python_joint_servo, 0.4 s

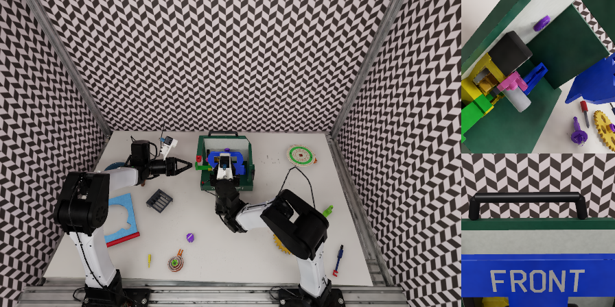R joints 48 112 52 63 48 -2, 415 -33 192, 100 -1 2, -1 -100 -1, 27. L joints -5 114 66 13 66 -13, 439 113 135, 25 -94 -24, -63 -35 70, 20. Camera -109 -52 870, 64 0 -77, 0 -100 0
right.servo_j([0.834, 1.950, 0.906, 1.097, 0.845, -0.027])
right.gripper.move(0.027)
left.servo_j([-0.086, 1.992, 1.155, 0.235, 1.148, -0.231])
left.gripper.move(0.020)

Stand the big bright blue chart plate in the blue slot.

right.servo_j([0.836, 1.955, 0.910, 1.109, 0.861, -0.028])
right.gripper.move(0.000)
